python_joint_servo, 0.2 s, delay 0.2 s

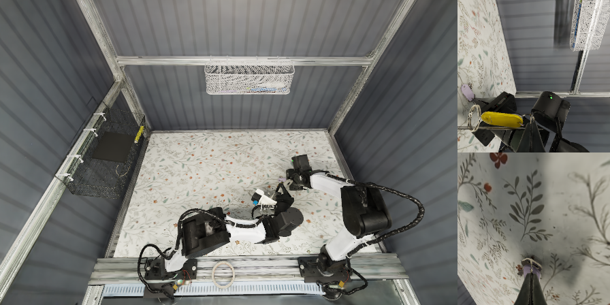R joints 10 99 53 -16 1 99, 382 -236 28, 47 6 -88, -88 -1 -47, 2. L joints -77 118 72 34 -67 -97, 265 -141 188, 98 -16 -8, 7 -8 99, 2. Camera -104 78 900, 61 -1 -79, -2 -100 0
right.servo_j([0.181, 1.726, 0.925, -0.273, 0.025, 1.721])
right.gripper.move(0.002)
left.servo_j([-1.341, 2.054, 1.260, 0.600, -1.172, -1.684])
left.gripper.move(0.002)

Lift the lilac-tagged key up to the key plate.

right.servo_j([0.181, 1.731, 0.930, -0.287, 0.025, 1.721])
right.gripper.move(0.000)
left.gripper.move(0.000)
